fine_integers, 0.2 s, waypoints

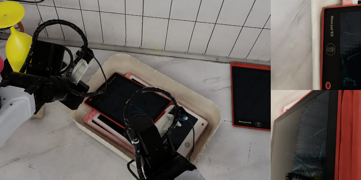R 472 42 49, 73 25 -63, -35 -66 -67, 45. L 543 216 77, 50 -25 -83, -47 -88 -2, 3. Camera 160 24 766, 50 6 -86, 13 -99 1
47214,4242,4882,-22841,8453,-8958,4468,54312,21624,7656,28012,-7050,8678,343

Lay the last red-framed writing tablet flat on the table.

48074,4176,10622,-21044,8295,-8916,4392,54122,20977,7651,27740,-7015,8560,0
